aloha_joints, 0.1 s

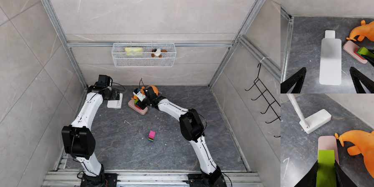R joints 36 137 112 -20 -12 -11, 494 88 88, 45 57 -69, 78 -62 -1, 31. L joints -6 100 95 -52 -4 -6, 451 275 220, 55 1 -83, 3 -100 1, 94. Camera -107 66 901, 65 1 -76, 1 -100 -1
[-0.100, 1.747, 1.659, -0.904, -0.072, -0.107, 0.99, 0.624, 2.384, 1.947, -0.345, -0.215, -0.194, 0.33]

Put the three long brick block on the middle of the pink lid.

[-0.100, 1.747, 1.659, -0.904, -0.072, -0.107, 1.00, 0.618, 2.402, 1.972, -0.292, -0.247, -0.222, 0.00]
